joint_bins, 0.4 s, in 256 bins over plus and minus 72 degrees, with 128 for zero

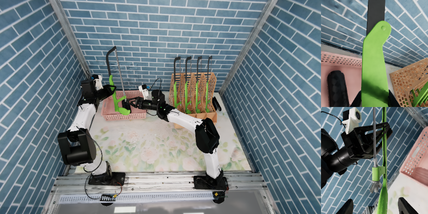R joints 46 120 97 15 -32 50, 366 198 275, 21 97 -11, 55 -21 -81, 59. L joints 14 89 73 -8 34 -29, 470 326 279, 87 -36 -34, -7 -76 64, 28. Camera -148 34 882, 63 -2 -78, 3 -100 5

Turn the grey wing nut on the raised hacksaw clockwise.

128 128 128 128 128 128 165 128 128 128 128 128 128 0
